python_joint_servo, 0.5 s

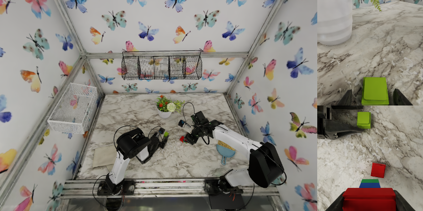R joints 28 84 56 -40 -13 -26, 264 -121 105, 21 37 -90, 83 -56 -4, 63. L joints -46 122 29 72 -11 -5, 318 22 21, 77 -53 -35, -57 -82 0, 51. Camera -117 65 897, 63 -1 -78, -1 -100 0
right.servo_j([0.496, 1.468, 0.971, -0.704, -0.226, -0.448])
right.gripper.move(0.063)
left.servo_j([-0.804, 2.124, 0.508, 1.251, -0.191, -0.080])
left.gripper.move(0.051)

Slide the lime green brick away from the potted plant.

right.servo_j([0.529, 1.528, 1.038, -0.703, -0.210, -0.414])
right.gripper.move(0.022)
left.servo_j([-0.662, 1.760, 0.390, 1.006, -0.156, -0.067])
left.gripper.move(0.052)
